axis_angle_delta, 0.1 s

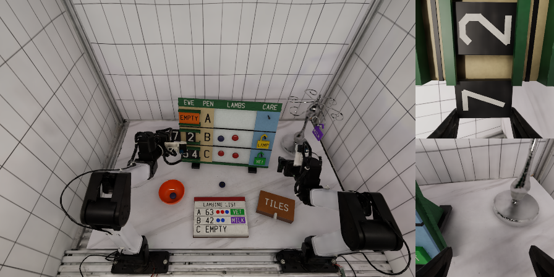R 385 -317 111, 91 -4 -41, -6 -100 -4, 94. L 475 228 176, 90 -33 -30, -32 0 -95, 59. Camera -142 57 885, 65 0 -76, 0 -100 -1

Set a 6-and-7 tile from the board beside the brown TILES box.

right position: 0.0 0.0 0.0
left position: -2.7 3.4 -0.4; rotation: 0.06 0.99 -0.13 5.4; gripper: 4.8
